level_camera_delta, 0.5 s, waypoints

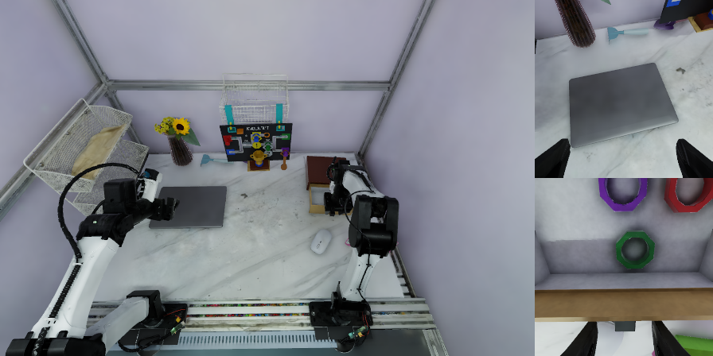R 275 817 486, 0 100 0, 100 0 -6, 47. L -341 646 425, 15 67 73, 98 0 -20, 90. Camera 881, 1 78 63, 100 -1 0

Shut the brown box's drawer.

R500513499500500500501 L500500500500500500501
